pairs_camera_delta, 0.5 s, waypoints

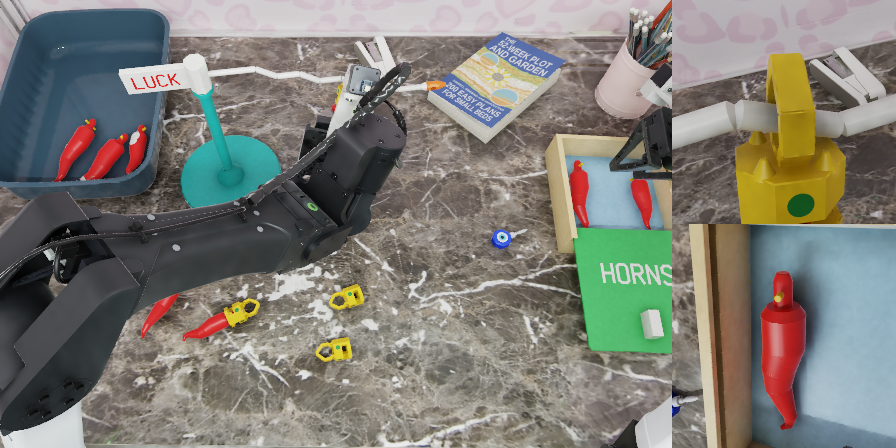R 406 -77 731, -40 30 87, 92 20 35, 38. L 7 -137 702, -1 -67 74, 97 16 15, 31. Camera 716, 0 -46 -89

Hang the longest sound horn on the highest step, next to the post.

R: position x=+0 y=+0 z=+0 rotation rx=+0.0 ry=+0.0 rz=+0.1 grip=+1 | L: position x=-52 y=+3 z=-16 rotation rx=-0.6 ry=-0.3 rz=+0.5 grip=-31
